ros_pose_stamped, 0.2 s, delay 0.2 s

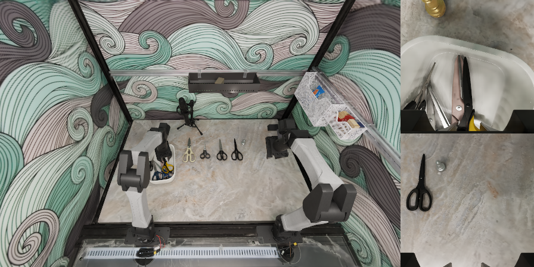R 317 -314 157, 40 0 -92, 0 -100 0, 41. L 370 264 48, 17 13 -98, 35 -93 -6, 34. Camera -124 62 878, 65 -1 -76, -1 -100 0
right_pose: {position: {x: 0.3166, y: -0.3136, z: 0.1566}, orientation: {x: -0.979, y: -0.002, z: -0.205, w: 0.001}}
right_gripper: {position: 0.0409}
left_pose: {position: {x: 0.3699, y: 0.2641, z: 0.0475}, orientation: {x: -0.978, y: -0.176, z: -0.098, w: 0.050}}
left_gripper: {position: 0.0336}

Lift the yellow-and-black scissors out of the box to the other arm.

right_pose: {position: {x: 0.3166, y: -0.3135, z: 0.1566}, orientation: {x: -0.979, y: -0.002, z: -0.205, w: 0.001}}
right_gripper: {position: 0.0405}
left_pose: {position: {x: 0.3751, y: 0.2611, z: 0.0299}, orientation: {x: -0.981, y: -0.167, z: -0.087, w: 0.043}}
left_gripper: {position: 0.0333}
